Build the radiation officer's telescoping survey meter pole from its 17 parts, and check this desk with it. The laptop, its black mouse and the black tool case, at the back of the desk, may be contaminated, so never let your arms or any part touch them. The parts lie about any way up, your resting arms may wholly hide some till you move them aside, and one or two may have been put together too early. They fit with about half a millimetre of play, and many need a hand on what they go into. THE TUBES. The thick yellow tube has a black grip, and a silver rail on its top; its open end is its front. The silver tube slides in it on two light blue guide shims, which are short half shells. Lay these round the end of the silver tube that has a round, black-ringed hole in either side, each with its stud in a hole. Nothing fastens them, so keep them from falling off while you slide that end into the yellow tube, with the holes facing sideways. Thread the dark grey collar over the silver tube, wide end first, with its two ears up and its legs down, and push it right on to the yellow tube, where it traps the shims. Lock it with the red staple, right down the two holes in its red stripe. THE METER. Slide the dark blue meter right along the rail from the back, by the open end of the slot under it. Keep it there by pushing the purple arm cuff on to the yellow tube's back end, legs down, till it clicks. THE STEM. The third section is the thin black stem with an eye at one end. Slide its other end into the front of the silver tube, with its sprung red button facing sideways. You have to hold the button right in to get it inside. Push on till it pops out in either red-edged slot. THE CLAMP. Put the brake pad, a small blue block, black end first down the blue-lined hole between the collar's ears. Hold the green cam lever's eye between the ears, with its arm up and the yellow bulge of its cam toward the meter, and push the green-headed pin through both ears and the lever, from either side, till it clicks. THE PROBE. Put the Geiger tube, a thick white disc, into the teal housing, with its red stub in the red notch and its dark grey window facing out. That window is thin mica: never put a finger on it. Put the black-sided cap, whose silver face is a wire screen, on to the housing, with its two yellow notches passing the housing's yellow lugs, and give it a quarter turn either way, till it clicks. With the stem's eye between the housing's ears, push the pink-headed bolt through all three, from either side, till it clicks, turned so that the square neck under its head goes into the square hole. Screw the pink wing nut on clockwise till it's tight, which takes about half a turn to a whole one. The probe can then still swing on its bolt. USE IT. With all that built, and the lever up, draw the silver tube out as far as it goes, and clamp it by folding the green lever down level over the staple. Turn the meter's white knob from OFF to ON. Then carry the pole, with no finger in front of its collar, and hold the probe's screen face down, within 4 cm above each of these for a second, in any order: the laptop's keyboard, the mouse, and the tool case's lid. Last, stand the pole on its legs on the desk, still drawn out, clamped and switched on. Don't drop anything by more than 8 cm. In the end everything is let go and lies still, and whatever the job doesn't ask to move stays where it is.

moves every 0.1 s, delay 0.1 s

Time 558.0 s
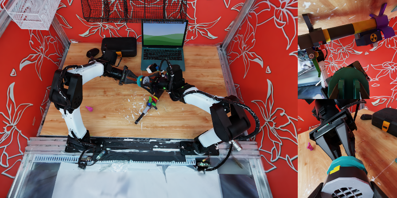C563 R496680367415540535545518588062 L492681369593532484527467590026

R499498499
R499497500
R498498500
R497498500
R496498500
R495499501
R495499501
R494499501
R495499501
R495499500
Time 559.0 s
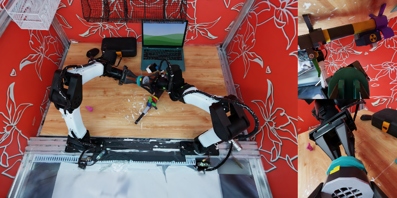C563 R496680368415539535545518588062 L492681369593532484527467591026

R496499500
R496499500 L501499499
R496499499 L502499499
R497500499 L502499498
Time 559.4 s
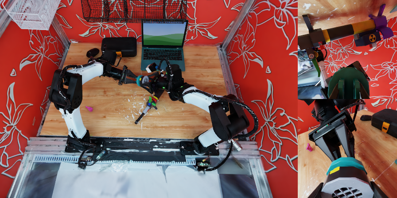C563 R495680368415539535545518588062 L491681369593532484526467591026

R498500498 L502499498
R498500498 L502499498
R498500498 L502500498
R498500498 L502499498
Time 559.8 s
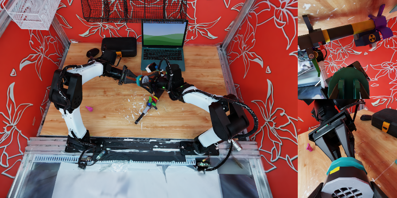C563 R495680368415539535545518588062 L491681369593532484526467591026

R498500498 L502499498
R498500499 L502499498
R498500499 L502499498
R498500498 L502500498
R498500498 L502500498
R498500499500501498500 L502499498
R498501499500503495500 L502500498
R497501499501503498500 L502499497
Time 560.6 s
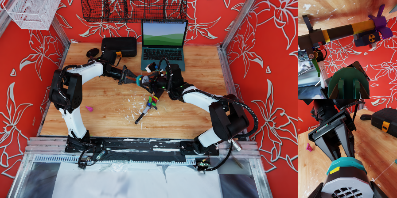C563 R495680369416540535545518587062 L491681370593532485526467591026

R497501499503502502500 L503499496
R498501498502498504500 L504499495
R497501498502495506500 L505498495
R496502498500495503500 L505498495
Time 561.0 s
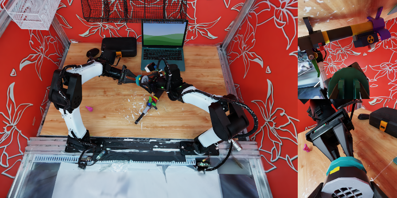C563 R495680369417541537547518586062 L490681370593533486525467591026

R496501497500496500500 L506498494
R497501497 L506498494500503499490
R498501497 L507497493500503498490
R498500497 L507497493500503498490
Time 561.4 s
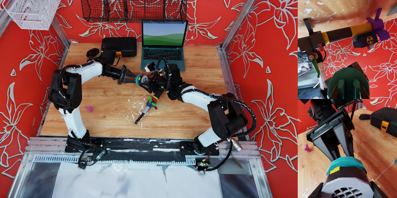C563 R494680369416540536546519587062 L490682371593533486525467591026

R498500497 L507497494500503498490
R498500497 L507497493499503498490
R498500497 L507497493499503498490
R498500497 L507497493499503498490
R498500497 L507497493499503498490
R498500497 L507497493499503498490
R498500497 L507497493499503498490
R497500497 L507497494499503498490
R498500497 L507497494499503498490
R498500497 L507497494499503498490
R500499497501497500500 L505497495500502499490
R503498497501496500500 L504499497
R503498497501496500500 L503498497
R506497497501496501500 L502499499500501499490
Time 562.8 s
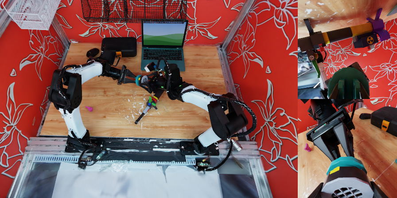C563 R494680369416541535546519587062 L490682370593533486525467591026

R508495497501496502500 L500500501500500500490
R508495498501497502500
R508496499 L498500502
R508496500 L494502505
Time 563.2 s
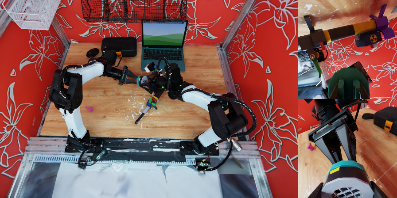C563 R494680368415540533543519588062 L492681369593533484527467590026

R508497500 L494502506
R508497500 L494502506
R506497499 L494502506
R505498499 L494503505
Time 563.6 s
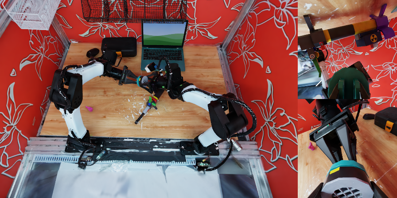C563 R495680368414540532542519589062 L492681369593533484528467590026

R505498499 L495503504
R504499499 L495503504
R502500500 L496503504
L496503503
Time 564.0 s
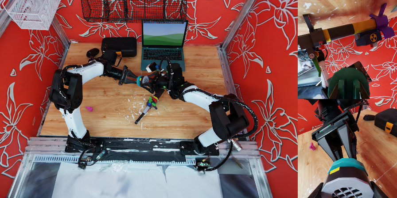C563 R496679368413539531541519589062 L492681369593532484527467590026

R501502501 L498503502
R501502501 L499503501
R501502501 L500503500
R500501502 L500503500
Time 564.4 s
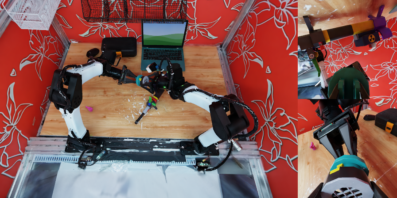C563 R496679367413539531541519589062 L491681370593532485526467591026

L500502500
hold
hold
hold
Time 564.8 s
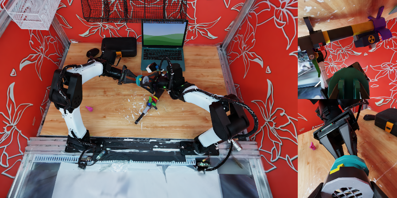C563 R496679368414539531541519589062 L491682370593533485526467591026

hold
hold
hold
R500501500500500502500
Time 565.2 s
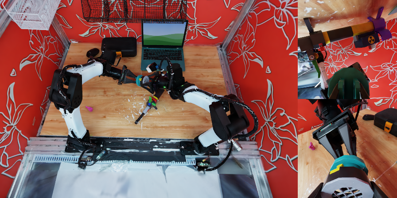C563 R496679368414539532542519589062 L491682370593533485526467591026

R501501501501500505500
R499502501501500505500
R497502502500500504500
R496500503
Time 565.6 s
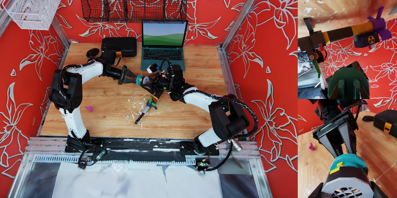C563 R496680368413537533542518589062 L491682370593533485526467591026

R497501502
R497501500
R498502500
R498502500
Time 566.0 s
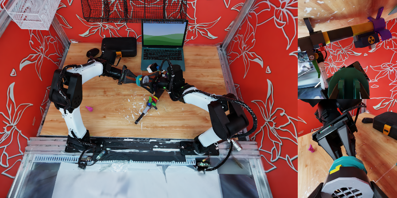C563 R496679368413536534542518589062 L491682370593533485526467591026

R498502500
R498501499
hold
hold
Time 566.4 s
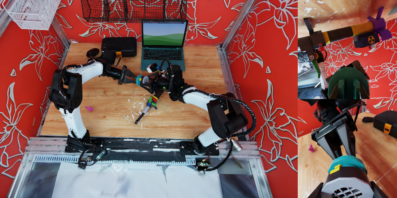C563 R495680368413536533542520589062 L491682370593533485526467591026

hold
R499500501
hold
R499500501
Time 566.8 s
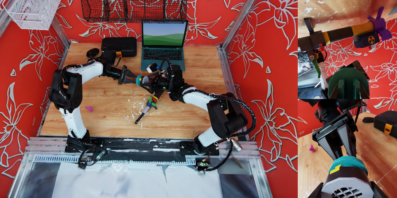C563 R495680368412535533541520589062 L491682370593533485526467591026

R498500501
R498499502
R498500503
R498500503
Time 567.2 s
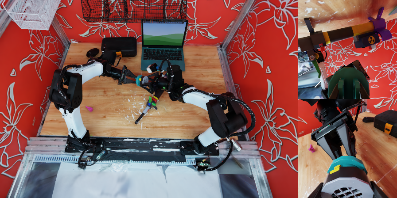C563 R495681369412535533541520589062 L491682370593533485526467591026

R498499502501500499500
R498500501
R498500499
R499500502
R500501504
R499499504
R499497505
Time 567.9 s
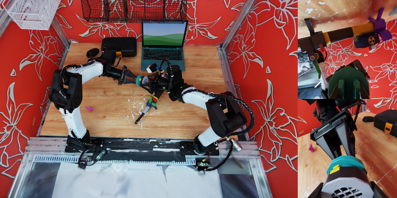C563 R495681369412536533541520589062 L491682370593534485526467591026

R497495503
R497494501
R497497498
R498498497
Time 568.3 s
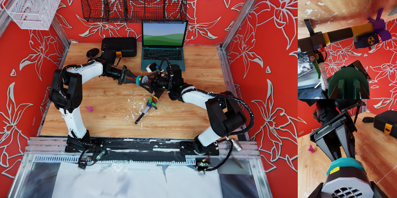C563 R495681369412535533541520589062 L491682370593534485526467591026

R499500497
R500502498
R500501499
R500499500
R499500500
R498500501
R497500501
R496501501
R495501502
R495501502
R495501502
R496501501
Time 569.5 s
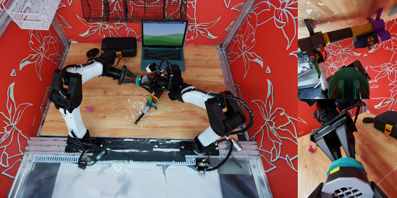C563 R494681370412535533541520589062 L490682370593534486526467591026

R496501501
R496501501
R496501501
R497501501
R498501500
R501502500
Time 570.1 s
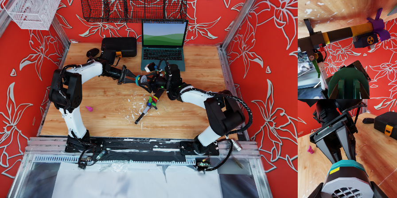C563 R493681370412535533541519589062 L490682371593533486526467591026

R501502500
R501502500
R501502500
R501502500
R501502500
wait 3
R501502499 L502498499
R500502499 L503496498500501498490
R499502499 L505494497500502497490
R499502498 L506492495500503497490
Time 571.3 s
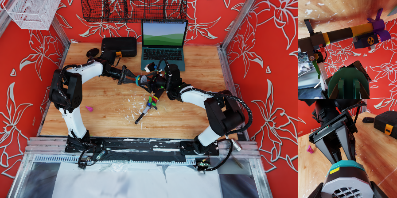C563 R493681370413536533542519589062 L490682370593534486526467591026

R499502498 L506492495500503497490
R499502498 L505492496500502497490
R499502498 L505492496500502496490
R498501498 L505492496501503496490
R498501498 L505492496500503497490
R499501498 L505492495500503497490
R499501498 L505492496500502496490
R499501498 L505492497500502496490
R499501499 L505492496500502496490
R499501498 L505493496500502497490
R499501498 L505493496500502497490
R499501498 L504493496500502497490
R499501498 L504493496500502497490
R499501498 L504493496500502497490
R499501498 L504493496500502497490
R499502498 L504493496500502497490
R499501498 L504493496500502497490
R499501498 L504493496500502497490
R498502499494501501500 L504495497500502497490
R498502499488504502500 L504496497500502498490
R498502499483506505500 L504496497
R498502499479507506500 L504496497
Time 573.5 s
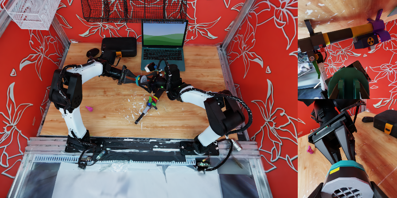C563 R493681370413536533542521588062 L490682370593534486526468591026

R498501499476508508500 L504495498502502497490
R499500500473510509500 L505494500505502497490
R499500502470512511500 L505494502507503496490
R500499502468513512500 L505493503510503496490
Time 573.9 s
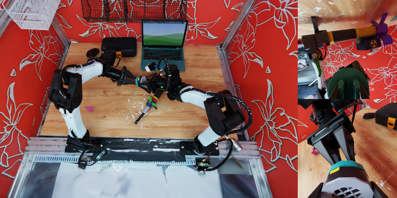C563 R492682368412536531543532584062 L490683369592535484525477594026

R500499503466515512500 L506493504513504495490
R500499505464516513500 L506493506516504494490
R501498506462517513500 L507492508519504494490
R501498507460518514500 L507492509521505494490
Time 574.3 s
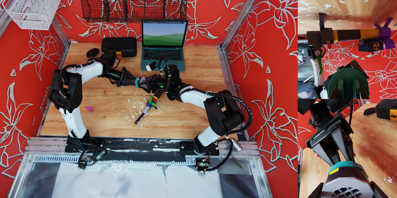C563 R492682367411536529544545578062 L489683367592535482523486596026

R502499507458519515500 L507492509523505493490
R502499507457520515500 L507492510525506493490
R502499508456520515490 L507492512526506493490
R503499508455521515490 L507492512528506493490
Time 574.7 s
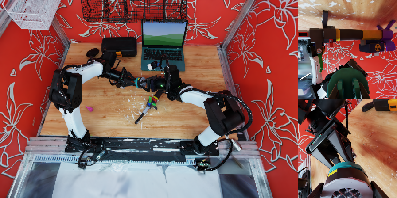C563 R491682366411535528544560567063 L489683366592535481523492597027

R503499509455521515490 L508492513529506492490
R504499509454522516490 L508492514531506492490
R504499509453522516490 L508492515532507492490
R504499509453522516490 L508492515533507492490
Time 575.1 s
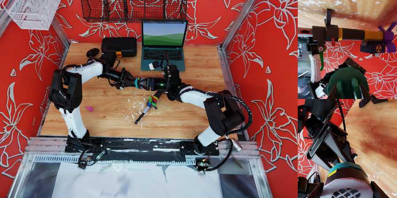C563 R491682365410534528544573552063 L489683366592534481522497598030

R504498510452522516490 L508493516534507492490
R504497510452522516490 L509493516535507492490
R504497510452522517490 L509493516535507492490
R503496510453522517490 L509493517535507492490
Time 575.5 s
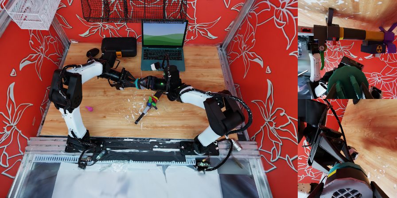C563 R491682365410534528542585531063 L489683365592534480522499598033

R503495510454522517490 L509493517536507492490
R503495510456521516490 L509493516536507492490
R503495510457520516490 L509493516536507492490
R502494509458519517490 L508494515535507493490
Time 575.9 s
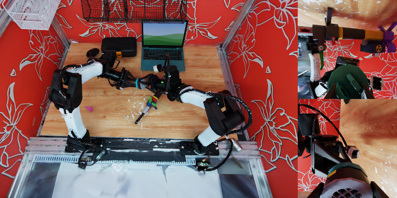C563 R491682365411534530537593504063 L489683366592534481522497598036

R501492508466516514490 L508494514533507493490
R499491505478510511490 L506497511525505496486
R496491500488503508490 L503500509518502499493
R496492498492500506490 L502500507515502499493
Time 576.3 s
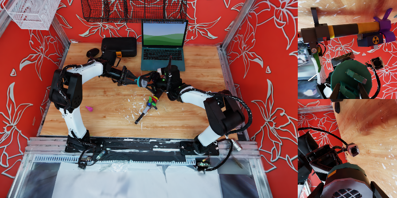C563 R492682367413534536525593473063 L491681368593531482525478594026

R496493497495499505490 L502501505513502500493
R495493496496497504490 L501501504511502500490
R495493495497497504490 L501501504511501500490
R495493495497497504490 L501501504510501500490
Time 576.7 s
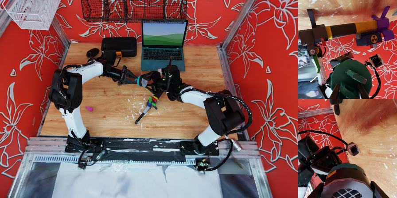C563 R492681368414534537523593470063 L491681369594531483525475594026

R495493495497497504490 L501501504510501500490
R495493495497496503490 L501502503509501501490
R495494494498496503490 L501502503509501501490
R495494494498496503490 L501502503509501501490
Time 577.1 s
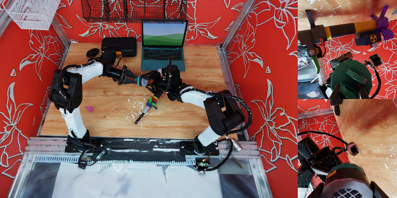C563 R492681368414534538523592469063 L491681369594531483525474593026

R495494494498496503490 L501502503509501501490
R495494494498496503490 L501502503509501501490
R495494494498496503490 L501502503509501501490
R495494494498496503490 L501502503508501501490
R495494494498496503490 L501502503508501501490
R495493493496497502490 L502499501506501500490
R495493493495498500490 L503497499504502499490
R494492492493499498490 L504495497501502498490
R494492492493500498490 L504494497500502497490
R494493491491501496490 L504495497501502498490
R494494491490503494490 L504497498
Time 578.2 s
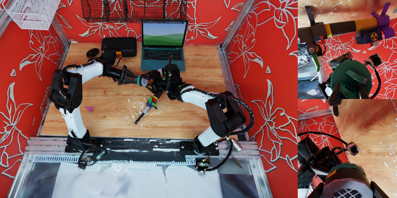C563 R492680368415536538524591467063 L491680369594528482525475593026

R494495492487504497490 L504498499503501500490
R494497492484505500490 L503499499503501500490
R494497493487503502490 L503499499504501500490
R493498493490501502490 L503499499504501500490
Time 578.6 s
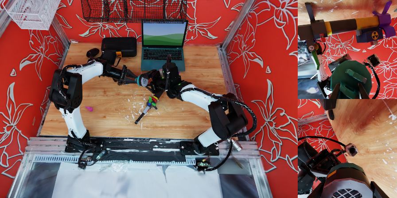C563 R493679367419543540525587458063 L491679368594527482525476594026

R493498493493499502490 L503499499504501500490
R493497493494499502490 L503499499504501500490
R493497493495498502490 L503499499504501500490
R493498493496498501490 L503499499504501500490
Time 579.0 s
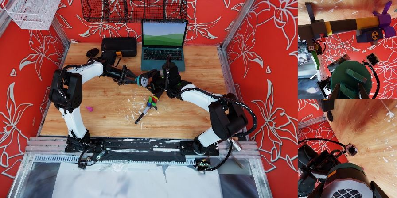C563 R492679367419543540523586454063 L491679368594527482525476594026

R493497493496497501490 L503499499504501500490
R493497493497497501490 L503499499504501500490
R493497493497497501490 L503500499504501500490
R493498493497497501490 L503499499504501500490
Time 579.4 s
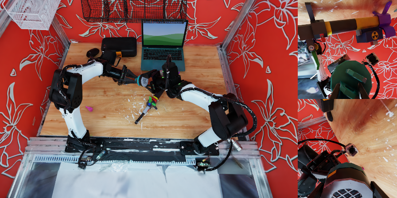C563 R492679367419543540523585453063 L491679368594527482525476594025

R493498493497497501490 L503499499504501500490
R493498493497497501490 L503500499504501500490
R493498493497497501490 L503499499504501500490
R495498495498498501490 L503500500503501500490
R496499496 L502500500
R498499498499499500490 L501500500501500500490
R499500499500500500490
L501500500500500500514
L501500500500500500507
hold
R499498500 L499502499
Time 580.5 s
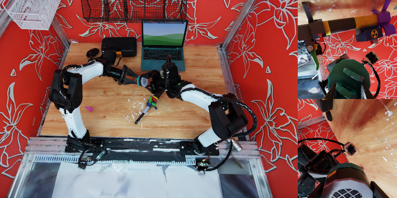C563 R492679367419544539523585453063 L492679368595527482525473593034

L499502499
R499499499 L499502499497499501500
R499499499 L499502499
R499499499 L494500500
L490499501
R499499499 L484497502498499501540
L479496504498499501540
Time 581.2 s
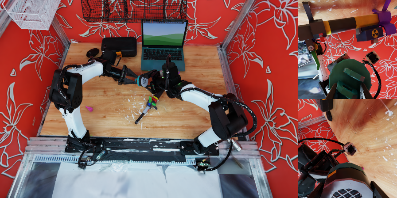C563 R492679367419544539523585453063 L491678368595527481526473593042

L470496505497499502525
R502496503 L460507508495496506505
R508490501506497505490 L464518508501495506500
R514486498510493509490 L473525503507496506500
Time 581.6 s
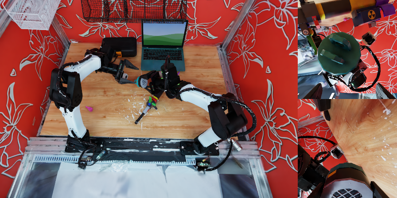C563 R492681366419545538524584452063 L488669369596520479527466590076

R518481494515488512490 L485525498513498504500
R519469494520486515490 L490523498518498503500
R516459493524484517490 L492516501523498502500
R514455491526482518490 L493510505527497501500
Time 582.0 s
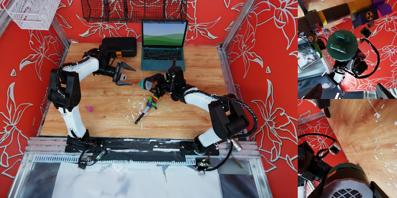C563 R499683364414538535521588457063 L486671367596518481526456586076

R514457490526481518490 L493510508528496501500
R515459488526481517490 L494513509528495501500
R516461486526481516490 L495514511527495501500
R516465485525481516490 L495513512527494500500
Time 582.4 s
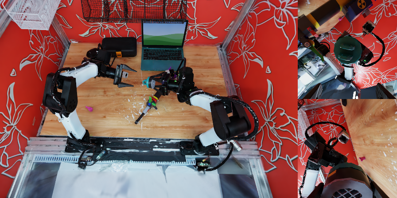C563 R504676363406519529512596475063 L488670364597515482523433571076

R511473488520485512490 L495511514528494500500
R505481490514489507490 L495510514528493499500
R501484491510493504490 L496508515529492499500
R501487494507495503490 L496509515529492498500
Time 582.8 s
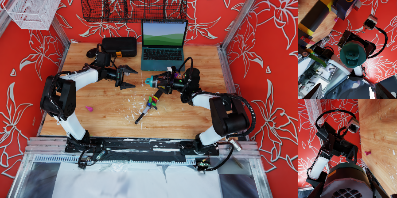C563 R507672361402506520504599489063 L490670363598511482519416551076

R502489496506497502490 L496507517529491498500
R502491497505498502490 L496505519529491497500
R502493499503499501490 L496505519529490497500
R502495500 L497504518530490496500
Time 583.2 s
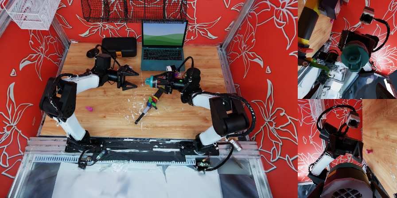C563 R507670360401504517503600494063 L492669361598507481512405528076

R502497500 L497504518529489496500
R501497500 L498504519529489495500
R500497500 L498504521529488495500
R500498500 L498506522528488494500
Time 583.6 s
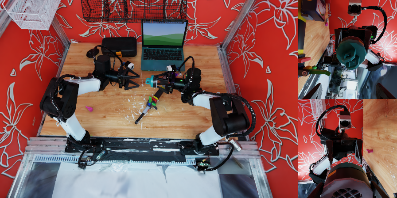C563 R508669360401503516502600495063 L493667359598503479504400502076

L498509523527487494500
L498511523527487493500
L498509522527487493500
L499506522528487492500
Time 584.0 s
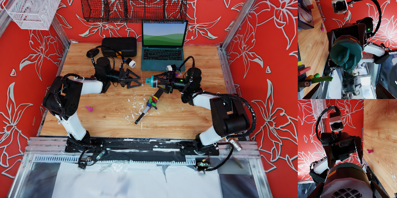C563 R508669359401503516502600495063 L495666358597500477494403477076

L501506523523486493500
L503507523517485494500
L503508525511485496500
L503508527508484496500
